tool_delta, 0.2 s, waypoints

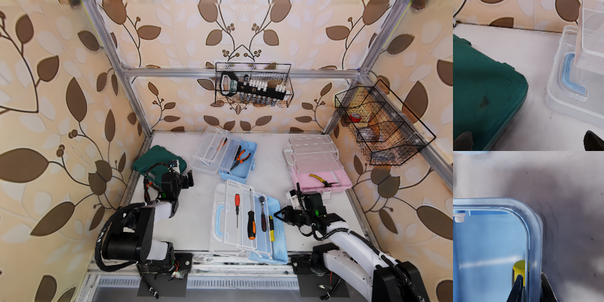R 229 834 312, -66 68 32, 72 70 -3, 10. L -227 786 506, 2 41 91, 100 -9 2, 93. Camera 882, 0 77 64, 100 0 0

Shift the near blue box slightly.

R492493502506494501490 L500500500500500500500
